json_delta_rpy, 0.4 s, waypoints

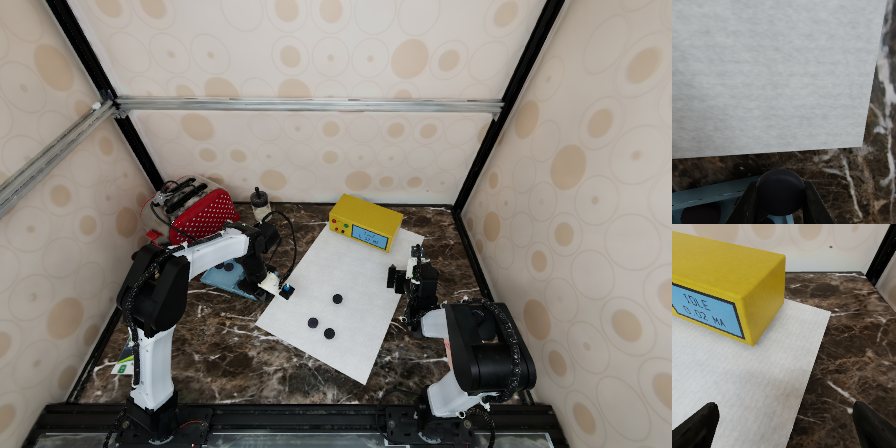R 389 -310 88, 90 -8 -42, -7 -100 4, 94. L 320 125 44, -13 -8 -99, -88 47 8, 28. Camera -115 -70 845, 67 -2 -74, -1 -100 2

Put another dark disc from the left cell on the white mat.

{"right": {"position": {"x": 0.0, "y": -0.1, "z": 0.1}}, "left": {"position": {"x": -34.3, "y": -88.7, "z": -10.8}, "rotation": {"roll": -2.0, "pitch": -3.2, "yaw": 1.7}, "grip": 0.24}}
